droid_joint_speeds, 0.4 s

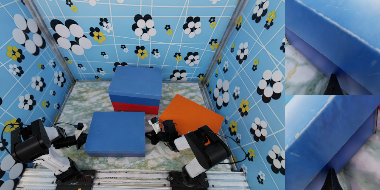R joints 25 90 16 37 -38 10, 236 -79 46, 30 82 -49, 67 -55 -50, 0. L joints 35 94 28 -35 62 87, 217 273 41, 41 -78 -47, -78 -57 25, 0. Camera -120 -68 873, 64 2 -77, 2 -100 -1

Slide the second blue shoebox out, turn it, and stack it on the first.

[0.01, -0.10, 0.03, -0.20, 0.00, 0.00, 1.00, 0.00, -0.08, 0.03, -0.16, 0.01, 0.01, 1.00]
